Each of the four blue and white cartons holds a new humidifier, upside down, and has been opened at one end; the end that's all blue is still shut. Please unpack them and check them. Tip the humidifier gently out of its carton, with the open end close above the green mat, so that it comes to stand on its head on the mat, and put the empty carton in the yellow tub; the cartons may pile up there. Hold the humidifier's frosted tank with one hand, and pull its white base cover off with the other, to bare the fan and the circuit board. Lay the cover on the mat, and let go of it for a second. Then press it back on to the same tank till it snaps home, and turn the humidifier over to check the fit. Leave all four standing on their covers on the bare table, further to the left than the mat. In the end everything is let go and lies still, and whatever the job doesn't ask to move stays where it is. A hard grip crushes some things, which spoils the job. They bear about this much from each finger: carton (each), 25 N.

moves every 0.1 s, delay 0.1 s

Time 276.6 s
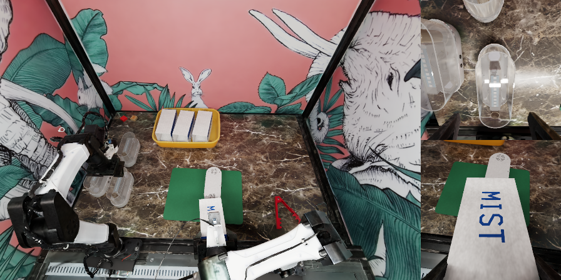C553 R503670287491570571599500512079 L400686343496600498600504495079

R495474521516480498500
R490475529514481498500
R490477538511485500500
R489478542509489502500
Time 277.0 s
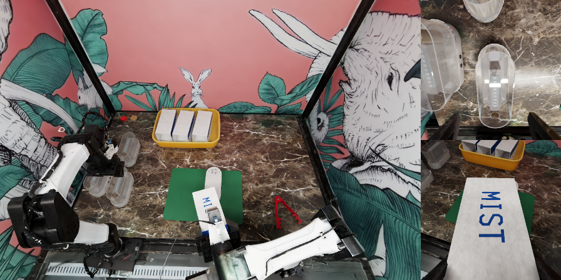C553 R503663293480562576596498527079 L400686343496600498600504495079

R488481541507490502500
R487482540507491503500
R486484540506492503500
R485485539505492504500
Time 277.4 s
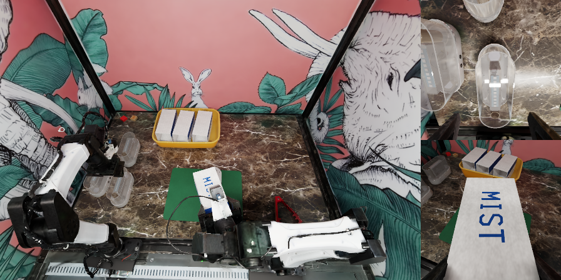C553 R504658308478556580596497529079 L400686343496600498600504495079

R483489526503492504500
R481490527503492505500
R480490531503493506500
R483491540503496507500
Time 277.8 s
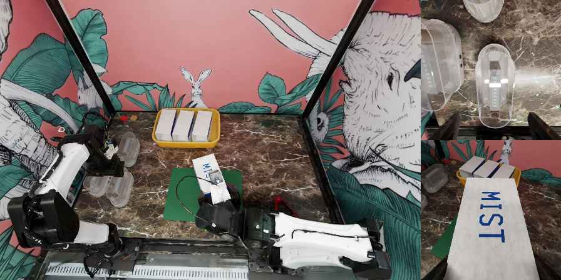C553 R504655319478553582596495529079 L400686343496600498600504495079

R482491529503495507500
R478493529503494506500
R477494533502495506500
R478494542503497506500
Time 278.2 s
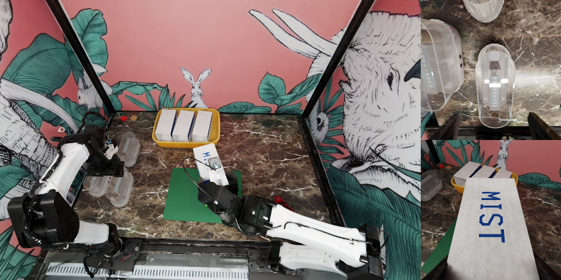C553 R503655330480553583596495527079 L400686343496600498600504495079

R479490531503496507500
R475482531505495509500
R474478536505496510500
R474480546505498510500
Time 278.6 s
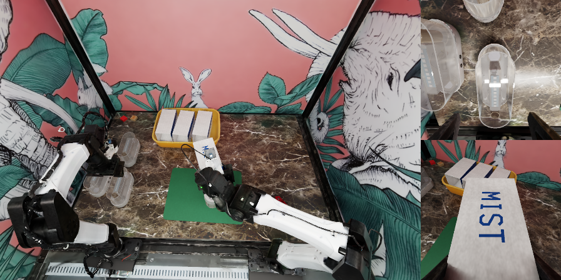C553 R501658340484555582597492524079 L400686343496600498600504495079

R478483535505497509500
R477483533505496508500
R477481536506496508500
R475480546506498509500
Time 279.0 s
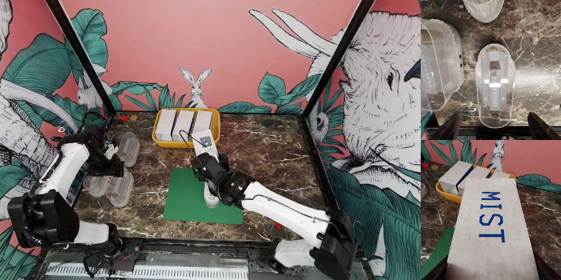C553 R498659351486555582597492522079 L400686343496600498600504495079

R479482535506497508500
R478483534506497508500
R478482537506497508500
R476481547506498508500
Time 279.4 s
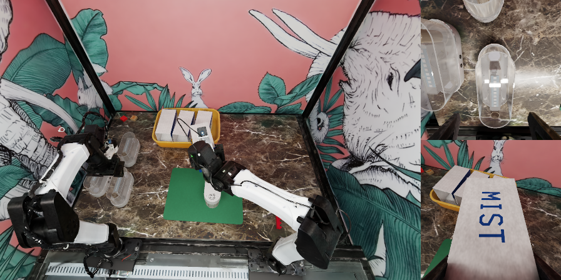C553 R494660362488555583598492519079 L400686343496600498600504495079

R480483537506497507500
R480484536506497507500
R479484538506497507500
R477483547506498507500
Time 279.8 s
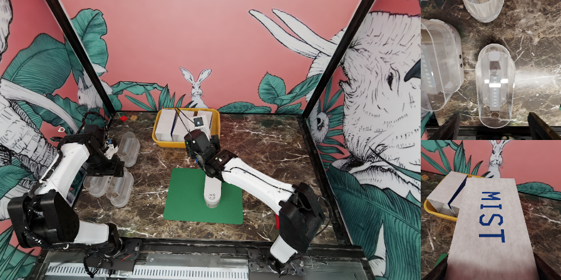C553 R491660373491555583598492517079 L400686343496600498600504495079

R482486536505497506500
R482487535505497505500
R481487537505497505500
R479487546505498505500
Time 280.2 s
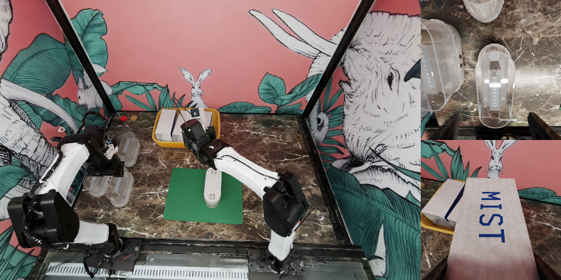C553 R486659385492554584599493514079 L400686343496600498600504495079

R485491534504497504500
R486493533503497504500
R483492535503497504500
R479489544504497506500
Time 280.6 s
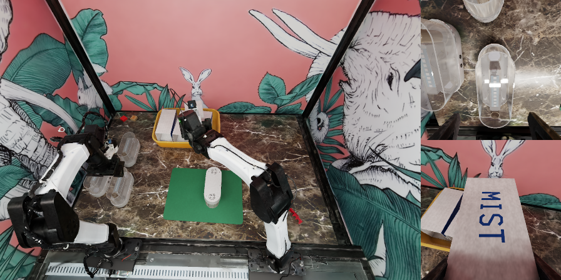C553 R483659396494553584599493512079 L400686343496600498600504495079

R481498546504497505500
R483506544503497505500
R487505532502497504500
R489511523501496504500
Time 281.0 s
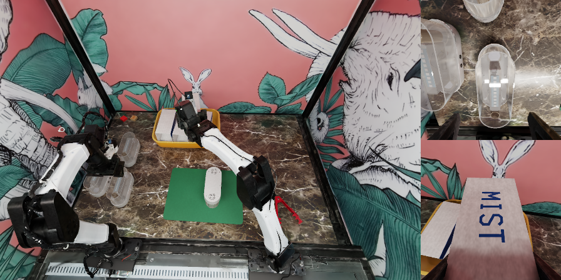C553 R480662408494552585599495510079 L400686343496600498600504495079

R491513516500496503500
R492513516501496504500
R492506515502496505500
R493506513502496505500
